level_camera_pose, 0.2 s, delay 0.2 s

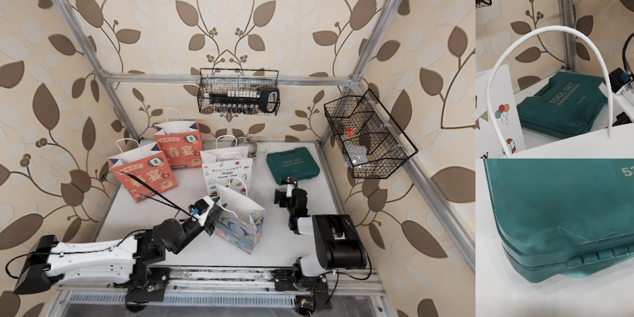R 241 832 476, 1 49 87, 100 0 -1, 93. L -56 595 295, 70 2 72, 71 11 -69, 29. Camera 891, 0 77 63, 100 0 0
R560708369501549587600500499093 L486649324570502572571511431029

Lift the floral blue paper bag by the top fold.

L487648323571501570570509429000
